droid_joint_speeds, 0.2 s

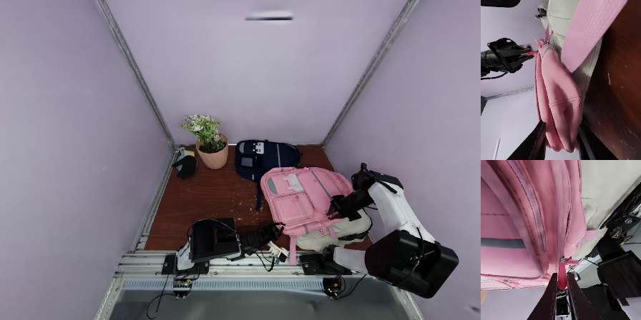R joints -23 77 64 -90 -13 49, 165 -333 148, -11 29 -95, -96 -28 3, 12. L joints -78 118 31 79 -18 100, 142 -120 82, 50 -85 -13, 12 22 -97, 33. Camera -51 61 790, 64 1 -77, 0 -100 -1

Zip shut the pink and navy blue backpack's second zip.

[-0.01, 0.09, 0.11, -0.06, 0.08, -0.20, 1.00, 0.02, 0.00, -0.01, 0.01, 0.01, 0.00, 1.00]
